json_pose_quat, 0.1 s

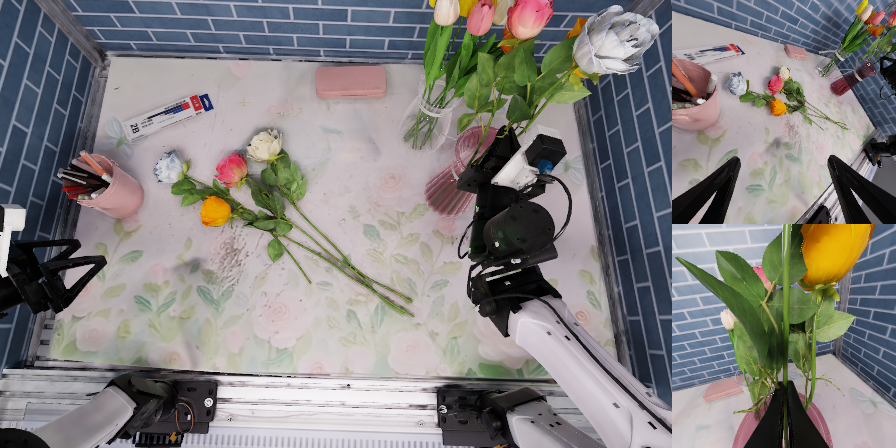R 422 -256 259, 98 -20 0, -20 -97 -11, 4. L 236 380 196, 59 -59 -54, -35 -80 49, 92. Camera 146 -9 747, 26 0 -96, 3 -100 1
{"right": {"position": [0.422, -0.256, 0.259], "rotation": [0.031, 0.700, -0.110, 0.705], "gripper": 0.004}, "left": {"position": [0.236, 0.380, 0.196], "rotation": [0.310, 0.876, -0.071, 0.363], "gripper": 0.092}}

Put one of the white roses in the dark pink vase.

{"right": {"position": [0.424, -0.254, 0.255], "rotation": [0.026, 0.688, -0.119, 0.715], "gripper": 0.028}}
